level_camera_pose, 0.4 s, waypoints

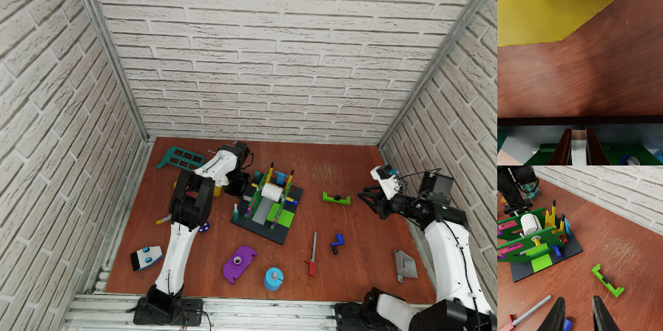R 383 654 408, -53 55 65, 78 1 63, 29. L 3 874 523, 22 97 -8, 42 -2 91, 14. Camera 905, 3 79 61, 100 -4 0
R596664352447555565578501563029 L501718381522597492542498591014

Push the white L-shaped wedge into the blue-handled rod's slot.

R596664352447554565578500563029 L501718382522597494543496590000
